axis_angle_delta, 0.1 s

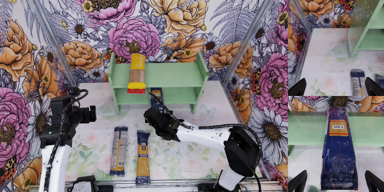R 353 -22 176, 86 1 -50, 1 -100 -1, 94. L 288 325 306, 82 1 -57, 0 -100 -1, 94. Camera -138 57 894, 64 -1 -77, -2 -100 0

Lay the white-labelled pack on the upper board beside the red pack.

right position: -5.5 -0.4 1.6; rotation: -0.58 0.64 -0.51 2.0; gripper: 9.4
left position: 0.0 0.0 0.0; gripper: 9.4
